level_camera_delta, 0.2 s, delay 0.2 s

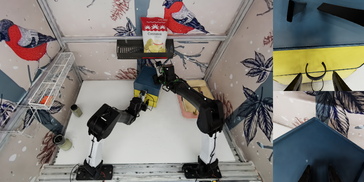R 132 649 678, -33 51 79, 92 1 39, 33. L 57 787 578, 45 34 83, 88 -1 -47, 51. Camera 884, 0 77 64, 100 0 0

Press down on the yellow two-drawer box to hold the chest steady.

R502527488490498495501 L496484493505500498501
